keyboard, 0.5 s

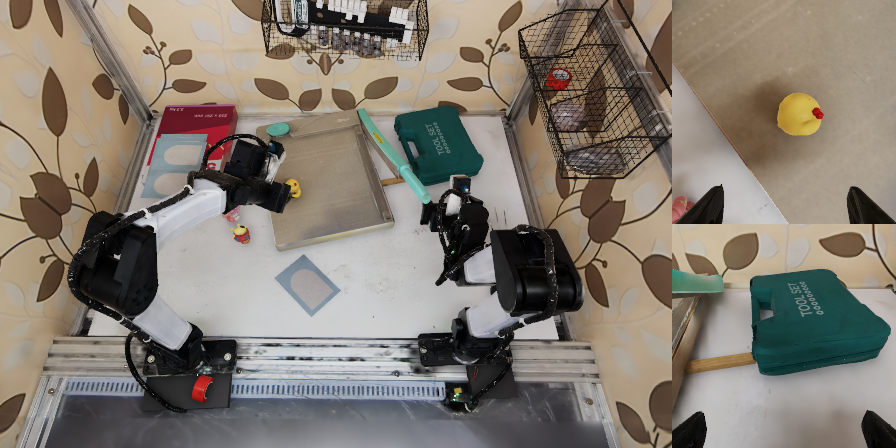R 252 821 541, -6 30 95, 100 4 5, 93. L -168 797 548, 24 82 52, 91 0 -42, 71. Camera 919, -2 87 50, 100 2 0

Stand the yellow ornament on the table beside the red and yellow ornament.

L> d10 r2 w10 e1
